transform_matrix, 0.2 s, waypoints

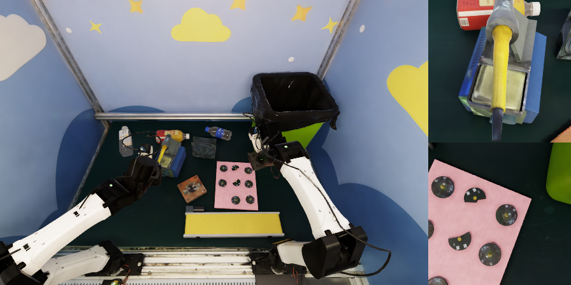R 321 -235 241, 51 8 -85, 31 -94 10, 51. L 298 172 218, 81 -3 -59, -5 -100 -1, 46. Camera -121 -53 879, 64 -2 -77, -1 -100 1
right matrix: 0.798 0.313 0.514 0.321 0.321 -0.944 0.076 -0.235 0.509 0.104 -0.854 0.241; gripper: 0.051
left matrix: 0.584 -0.049 0.810 0.298 -0.039 -0.999 -0.033 0.172 0.811 -0.013 -0.585 0.218; gripper: 0.046

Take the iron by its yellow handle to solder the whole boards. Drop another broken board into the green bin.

right matrix: 0.829 0.426 0.362 0.322 0.425 -0.901 0.087 -0.218 0.363 0.082 -0.928 0.191; gripper: 0.052
left matrix: 0.575 -0.050 0.816 0.305 -0.037 -0.999 -0.035 0.172 0.817 -0.010 -0.576 0.215; gripper: 0.045
